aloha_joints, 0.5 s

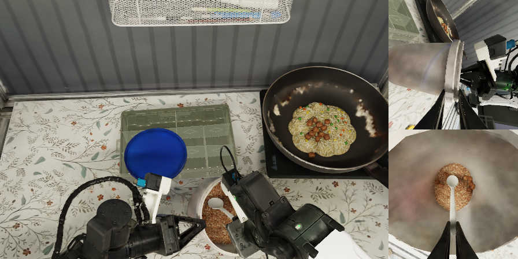R joints 39 83 68 -48 3 8, 278 -91 161, 38 24 -89, 50 -87 -2, 10. L joints -37 78 37 22 30 -51, 271 0 187, 36 -89 -29, -36 -42 84, 23. Camera -5 -8 921, 56 2 -83, 1 -100 -1
[-0.638, 1.370, 0.649, 0.389, 0.522, -0.887, 0.24, 0.674, 1.454, 1.189, -0.833, 0.060, 0.148, 0.10]

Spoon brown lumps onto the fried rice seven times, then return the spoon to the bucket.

[-0.638, 1.370, 0.649, 0.389, 0.522, -0.887, 0.00, 0.662, 1.503, 1.201, -0.779, 0.052, 0.141, 0.00]
